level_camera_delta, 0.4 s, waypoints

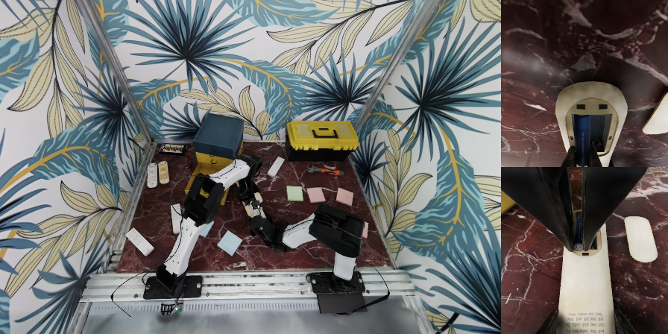R 64 888 385, -31 60 74, 92 -1 39, 44. L 31 870 447, 10 97 -20, 92 -2 39, 9. Camera 901, 4 80 60, 100 -5 0

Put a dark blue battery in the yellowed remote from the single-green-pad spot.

R499498501501500502456 L500483501500500501494
